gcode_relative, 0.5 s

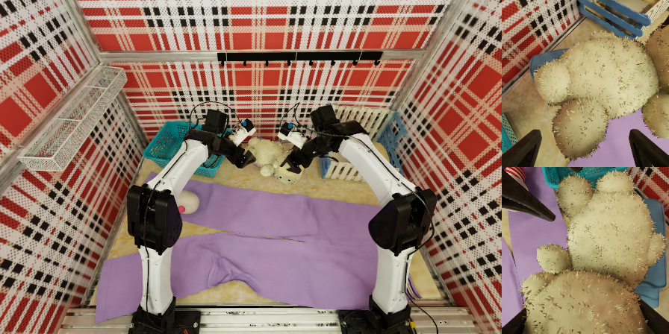R 462 -79 221, 28 58 -76, 86 -51 -7, 85. L 510 73 206, 42 -61 -68, -82 -58 1, 85. Camera -50 55 797, 64 0 -77, -1 -100 0

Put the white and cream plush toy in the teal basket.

T1 G91 G1 X0.0 Y0.0 Z0.0 A0.0 B0.0 C0.0 S45.3
T2 G91 G1 X6.1 Y-10.6 Z-13.0 A-0.2 B-0.2 C-0.2 S84.9
